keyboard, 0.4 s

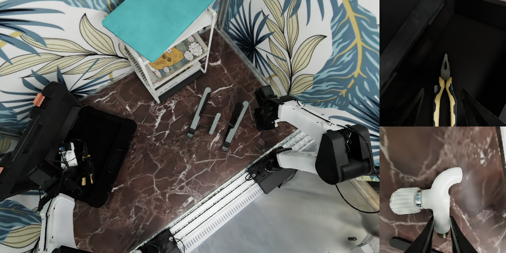R 347 794 225, 16 99 3, 13 0 -99, 30. L -439 752 47, -24 82 52, 96 13 25, 63. Camera 814, 2 97 25, 100 -2 0

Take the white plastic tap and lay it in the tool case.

R> x30 L> d19 r29 s15 k1 q2 l4
